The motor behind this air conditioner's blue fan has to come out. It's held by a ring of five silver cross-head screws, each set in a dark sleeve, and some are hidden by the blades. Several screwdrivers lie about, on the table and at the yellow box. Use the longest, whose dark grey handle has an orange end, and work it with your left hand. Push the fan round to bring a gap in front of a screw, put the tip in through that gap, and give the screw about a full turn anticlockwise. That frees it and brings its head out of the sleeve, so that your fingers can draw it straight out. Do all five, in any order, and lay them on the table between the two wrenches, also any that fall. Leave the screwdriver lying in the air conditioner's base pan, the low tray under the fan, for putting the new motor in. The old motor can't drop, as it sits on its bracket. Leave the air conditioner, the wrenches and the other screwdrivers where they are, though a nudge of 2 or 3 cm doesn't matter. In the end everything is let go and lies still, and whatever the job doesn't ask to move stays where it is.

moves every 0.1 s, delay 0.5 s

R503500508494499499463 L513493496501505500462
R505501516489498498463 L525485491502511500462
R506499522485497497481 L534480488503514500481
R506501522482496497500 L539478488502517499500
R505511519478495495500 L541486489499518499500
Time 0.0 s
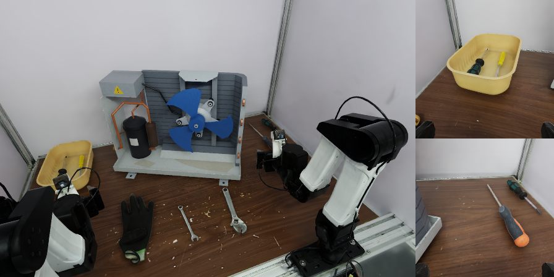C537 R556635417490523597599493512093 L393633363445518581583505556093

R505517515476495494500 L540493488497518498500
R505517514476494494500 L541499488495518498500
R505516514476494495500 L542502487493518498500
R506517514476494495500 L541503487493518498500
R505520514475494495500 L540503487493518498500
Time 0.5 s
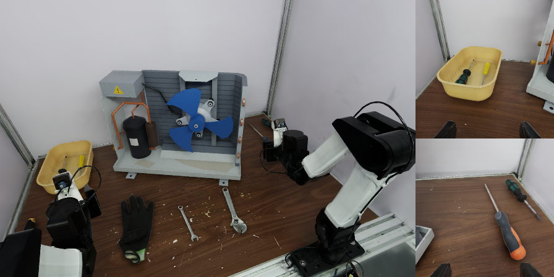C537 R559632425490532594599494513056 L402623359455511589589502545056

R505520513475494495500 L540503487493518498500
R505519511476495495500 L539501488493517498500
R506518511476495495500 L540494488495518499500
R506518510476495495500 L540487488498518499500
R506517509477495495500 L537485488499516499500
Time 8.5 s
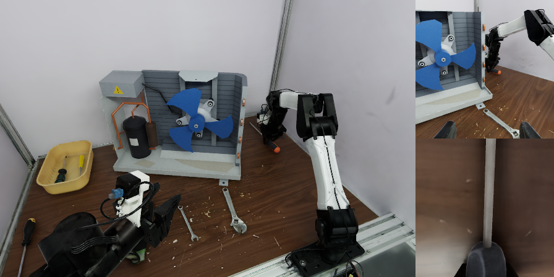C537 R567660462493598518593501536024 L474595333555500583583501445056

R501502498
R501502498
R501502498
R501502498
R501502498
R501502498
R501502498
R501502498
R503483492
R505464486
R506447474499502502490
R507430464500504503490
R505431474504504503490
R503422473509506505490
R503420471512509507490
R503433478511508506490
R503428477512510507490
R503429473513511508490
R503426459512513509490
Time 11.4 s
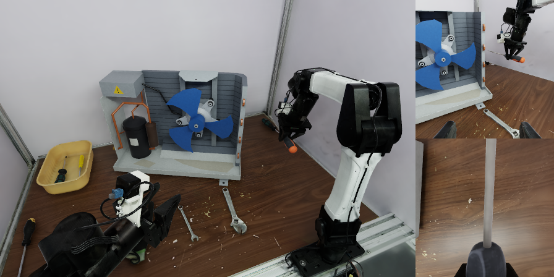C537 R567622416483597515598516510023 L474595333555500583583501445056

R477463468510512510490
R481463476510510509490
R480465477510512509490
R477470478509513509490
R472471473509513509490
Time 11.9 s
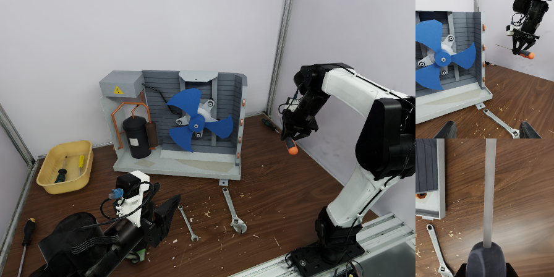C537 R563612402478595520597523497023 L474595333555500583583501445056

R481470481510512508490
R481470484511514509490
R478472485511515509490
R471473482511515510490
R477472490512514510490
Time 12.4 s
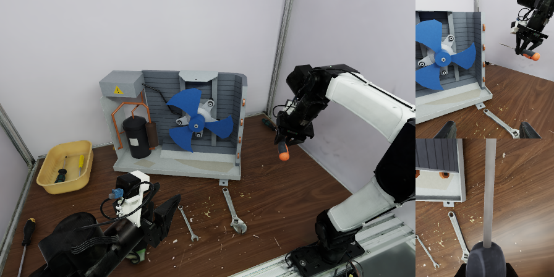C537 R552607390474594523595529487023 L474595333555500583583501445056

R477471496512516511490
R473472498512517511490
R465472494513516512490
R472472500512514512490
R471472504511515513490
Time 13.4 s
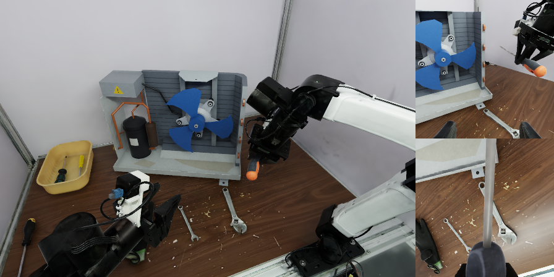C537 R529605369473592530590535472023 L474595333555500583583501445056

R456464501511514517490
R463465504510512516490
R466466505510512517490
R470465505509512516490
R469464504509510516490
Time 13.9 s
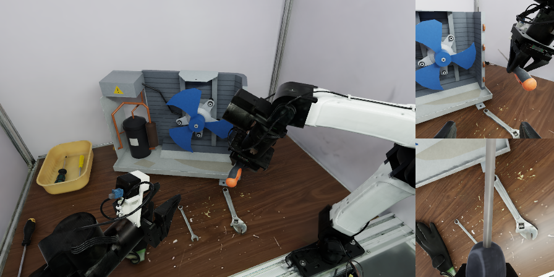C537 R518607365476591535587536466023 L474595333555500583583501445056

R470465504509509516490
R477466506508508514490
R481466508508508514490
R483465508508507514490
R485466508508506513490
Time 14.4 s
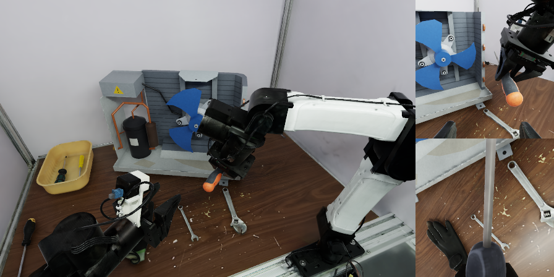C537 R504606360475588541581542459023 L474595333555500583583501445056

R485466508508505512490
R485466508507505512490
R486467508507505512490
R488467508507504512490
R491467508507504511490
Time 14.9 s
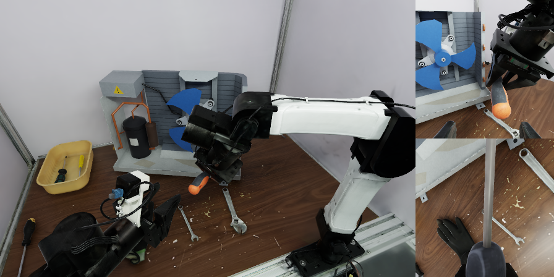C537 R498606358475586543578545456023 L474595333555500583583501445056

R493467509507503511490
R494467510507503511490
R495467510507503511490
R495467510507503511490
R495467510507503511490
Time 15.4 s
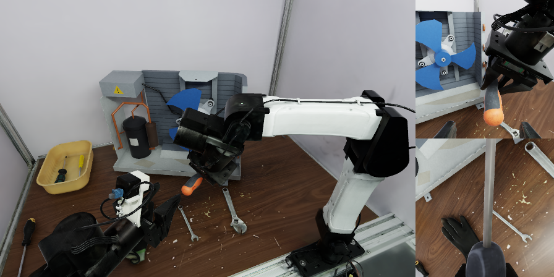C537 R494606357474586545576547454023 L474595333555500583583501445056

R496470509506502510490
R498477506504501508490
R500484503503501505490
R501490502501500503490
R500496501
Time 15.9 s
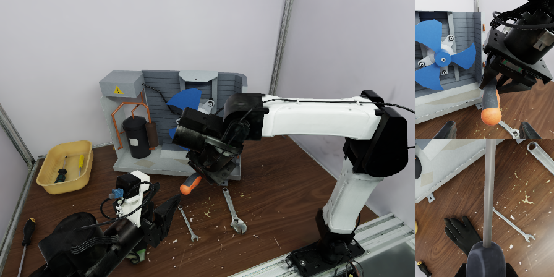C537 R493605358473584546574549454023 L474595333555500583583501445056

hold
R500502499
hold
hold
hold
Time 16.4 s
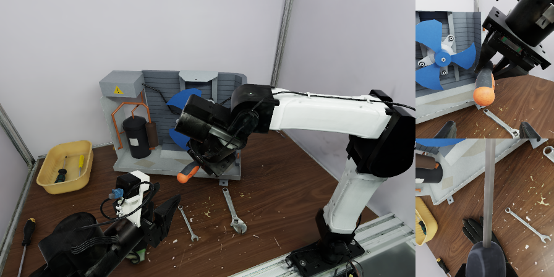C537 R492598360468580551569557455023 L474595333555500583583501445056

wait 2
R500502499
hold
R500502499
L505502509500501500500
L509504518500502500500
L514505524
L516504526501504499500
L518498522504505497500
L516492521505504496500
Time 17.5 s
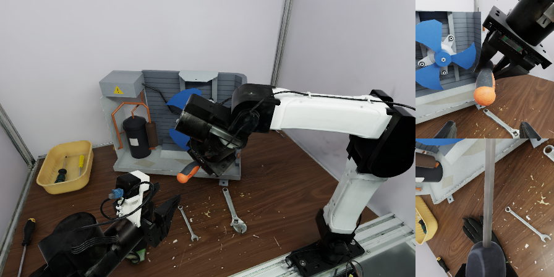C537 R492598359467580551570557456023 L474595333556500583583501444056

L516489518506503496500
L514487517506502496500
L509483512506501496500
L508480512506501496500
L507475512507501495500
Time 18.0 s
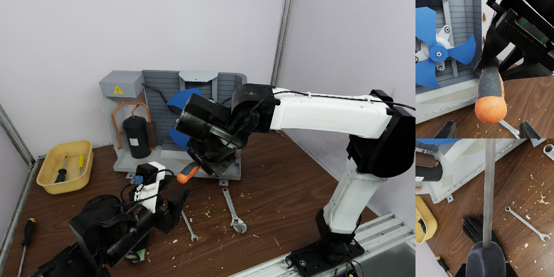C537 R492598359467580550570556456023 L480600343556506582583501444056

L506478511506501496500
L505482510505500497500
L505482509505500497500
L505483509504500497500
L505485508504500497500
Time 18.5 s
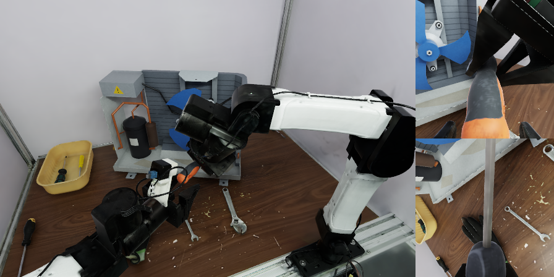C537 R492598359467580550570556456023 L484603348558506581581501442056

L504485508504500497500
L504486508504500498500
L504486507504500498500
L503485506504500498500
L502486506503500498500
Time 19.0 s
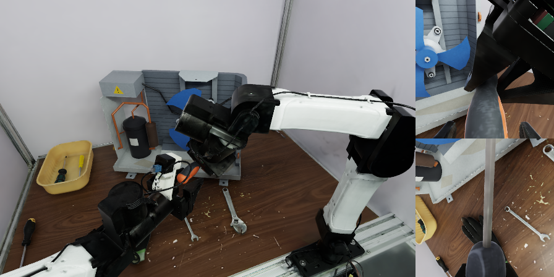C537 R492598359467580550570556456023 L487602351558504581581500442056

L502486505503500498500
L502487505503500498500
L502489504503500498500
L501489504503500498500
L501489504503500498500
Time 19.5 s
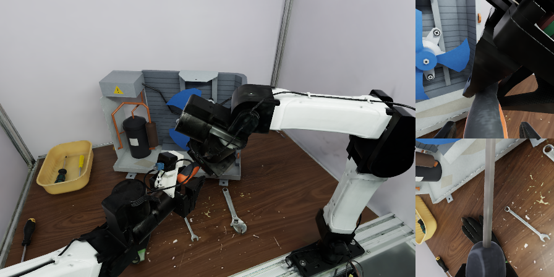C537 R492598359467580550570556456023 L488601353558504581581500442056

L501489503503500498500
L501491503
L500493502
L500497501
L500498501
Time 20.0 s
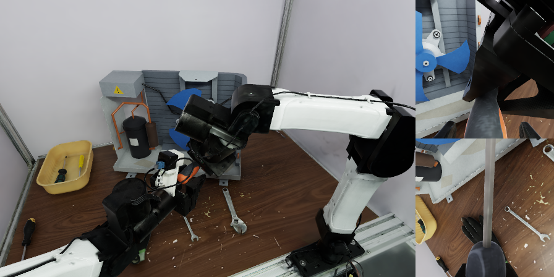C537 R492598359467580550570556456023 L488600353558503581581500442056

hold
hold
hold
hold
hold
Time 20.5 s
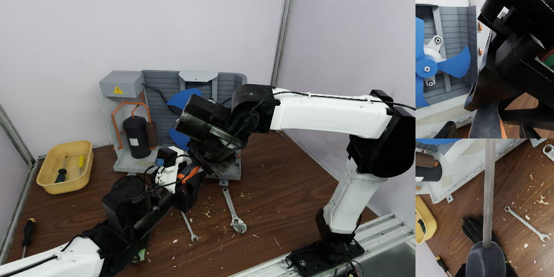C537 R492598359467580550570556456023 L488598354558500581581500442056

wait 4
L500499500500500500460
L500499500500500500460
L500501499500500501463
L500502499499500501469
L500502499499500501469
L500503499499500501469
L500502499
L500502499
L499502499
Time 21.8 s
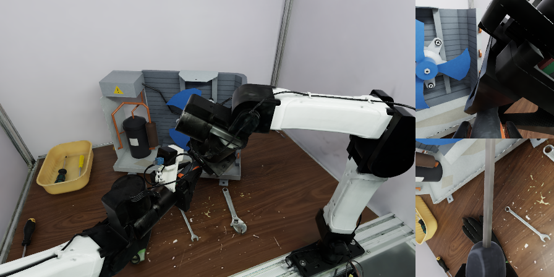C537 R492598359467580550570556456023 L488597354558500581581501442031

L499502500
L500502500
L500502500
L500502500
L500502500
L500502500
L500502500
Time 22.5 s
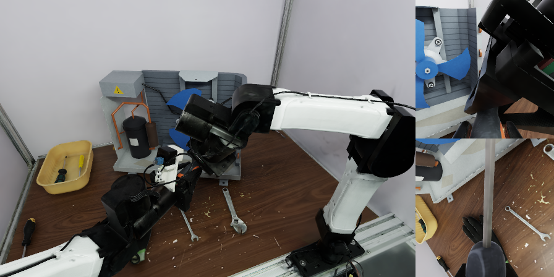C537 R492598359467580550570557456023 L488597354558500581581501442031

L500502500
L500502500
L500502500
R500500500501500500539 L500502500
R500500500501500500539 L500502500
R500500501501501500530
L500493500503500497490
L500489500504500496490
L500489500504500496490
L500490500504500497490
R506490492 L500492500503500497490
R511478484 L500496500
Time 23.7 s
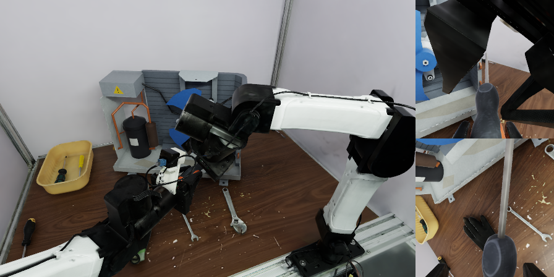C537 R492598359467579551569557456061 L488601354558505581581501441031

R514468479
R524467483
R537474491 L499504500
R540483496499501497500 L499504500
R543489503 L497502501500497505490
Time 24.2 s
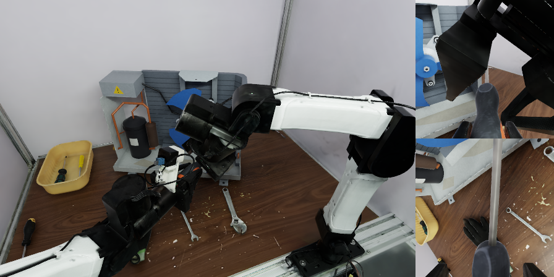C537 R492598360467579551569557456061 L488598354559501581581501441031

R543497509 L495499503502495510490
R543505512 L494497504504493514490
R542508514499499497500 L492492506505491516490
R538509513499497498500 L492486506507491517490
R534509512498496498500 L492481506508491516490
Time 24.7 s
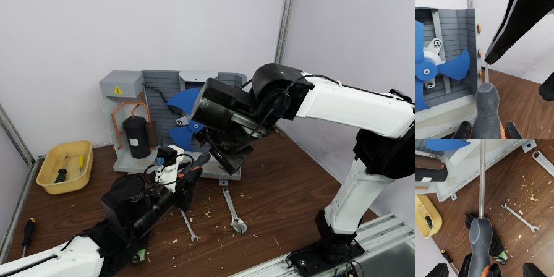C537 R499587354466579551569558456061 L488597354559500581581501441031

R533508512498495499500 L491481506509491516490
R532508511498495500500 L491483506508490517490
R531509510498494500500 L491484506507490517490
R530508510498493500500 L491484506507490517490
R529507511498492500500 L490483506508490517490
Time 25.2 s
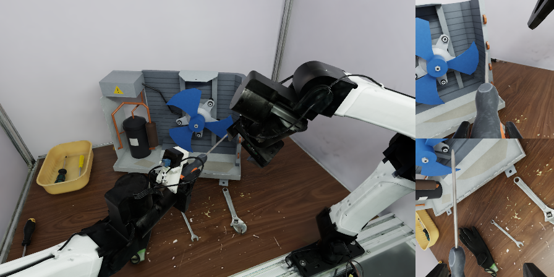C537 R519587360469579553567558454061 L486599356553506585583516447031

R526507510498492500500 L490484506508490517490
R525508509499490500500 L490484506508490518490
R522507508499489501500 L490483506507490518490
R517506507499489502500 L491484506507491517490
R510503506499488502500 L491485507506490518490
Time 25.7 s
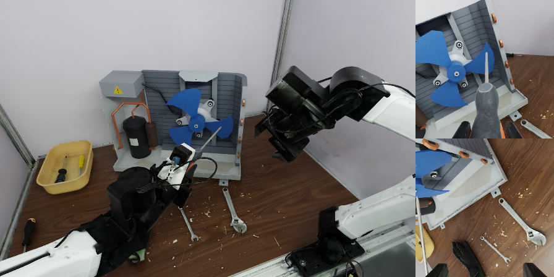C537 R537590367471579554566557451061 L484596357544507590583535457031

R503502504500487503500 L492487506506491517490
R501501504501487503500 L493487506505491516490
R497500502501488503500 L494487504505493513490
R492497501501490503500 L493485505505492514490
R489496500502491503500 L492484505506491515490
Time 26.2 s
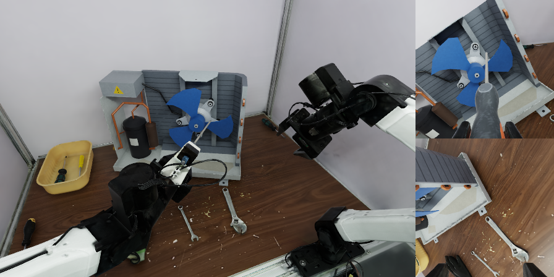C537 R553593373474580554565556448061 L481593359534506594578554468031

R490496500501493503500 L493483505507491515490
R491496501501494503500 L493482505507491515490
R492496501501495503500 L492480505508491515490
R493496502501497503500 L492477505509491514490
R496497503 L494478504508493510490
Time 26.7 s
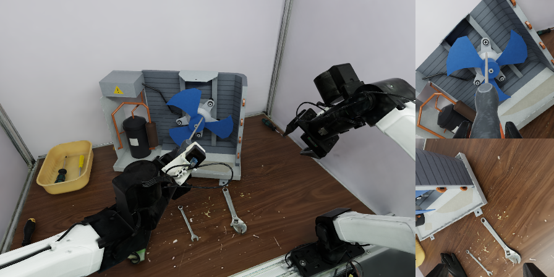C537 R557595374471581551568555451061 L479592361525506597569569478031

R498498503 L496480503506495505490
R499498502 L498481501504497502490
L499483501503498500490
L500483501503498499490
L500484500503498499490
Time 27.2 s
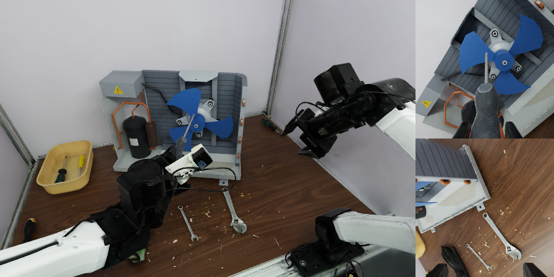C537 R555594374467580550569557455061 L477591363516504599555583487031

L500487500
L500494500
hold
hold
hold
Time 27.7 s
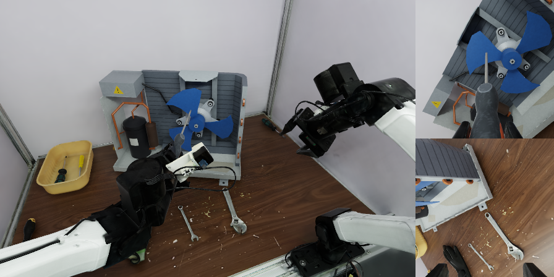C537 R555594374466579550569558456061 L476589363513502599552585492031

hold
hold
hold
L512506500
L523513500
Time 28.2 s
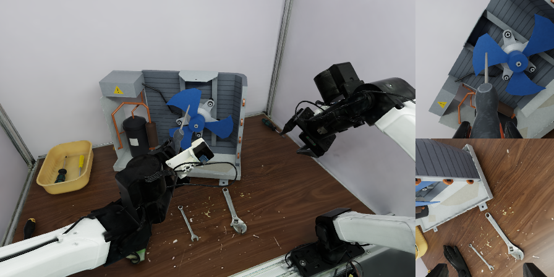C537 R555594374466579550568558456061 L476586363512500599553585494031

L530517501500500507490
L528516501501498513490
L521509502503497518490
L517503503505496521490
L511500508506497524490
L507500512506497526490
L502500515505498528490
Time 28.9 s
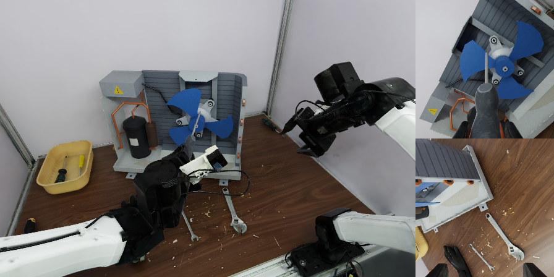C537 R555594374466579550568558455061 L483591363514502599550586491031

L501498516505499528490
L498498518505499529490
L499498519505499529490
L501500518504501529490
L502500516503502528490
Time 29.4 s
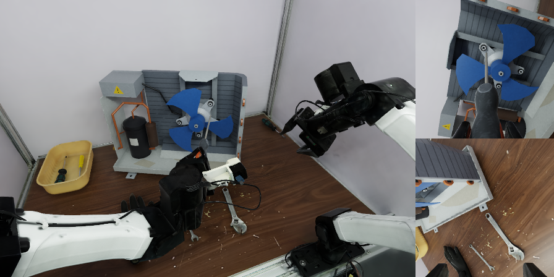C537 R555594374466579551568558455061 L492595365513503599524597494031

L501500511502502522490
L501500510502502522490
L501502509502502524490
L501504508502501520490
L500504506501501513490
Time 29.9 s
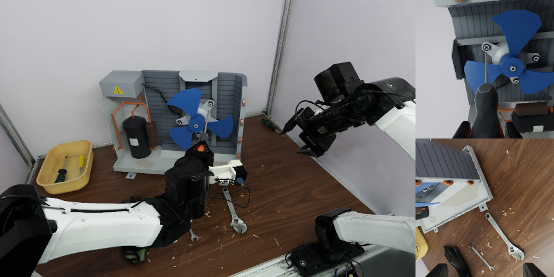C537 R555594374466579551568558455061 L492595372510501600487599500031

L501503505500501507490
L500501505500501503490
L500501506
L500503506
L500505506
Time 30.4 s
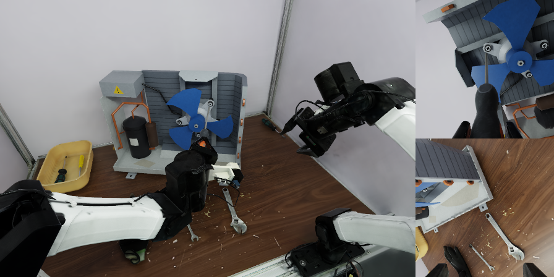C537 R555594374466579551568558455061 L493594375510500599462592504031

L500504505
L500504505
L499503505
L499503504
L499504504
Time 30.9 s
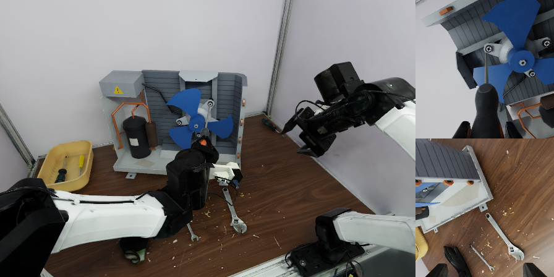C537 R555594374466579551568558455061 L493593376510500599459591504031

L500504503
L500504503
L500503503
L500502502
hold
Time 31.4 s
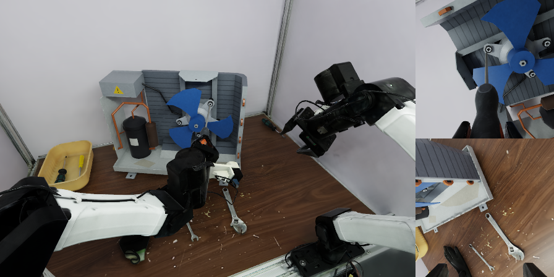C537 R555594374466579551568558455061 L493594377510500599459591504031

hold
hold
hold
hold
hold
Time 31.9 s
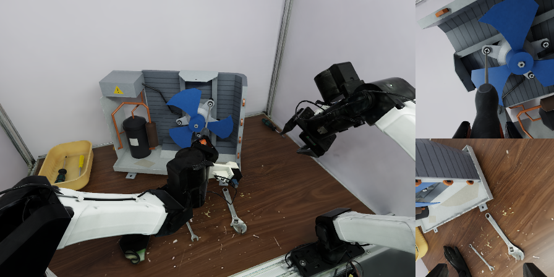C537 R555594374466579550568558455061 L493594377511501599458591504031

L499500501
L499500502
L499500502
L500500502
L501501502
L501500502
L500501502
L500501502
hold
